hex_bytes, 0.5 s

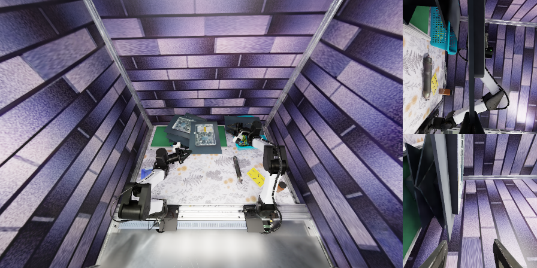R 190 677 591, -97 -1 24, 1 -100 0, 51. L -84 696 406, 92 4 39, 1 -100 9, 3. Camera 920, -1 78 63, 100 2 0

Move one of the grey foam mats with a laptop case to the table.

80080080080080080074D7FD8018038007EB807FFF
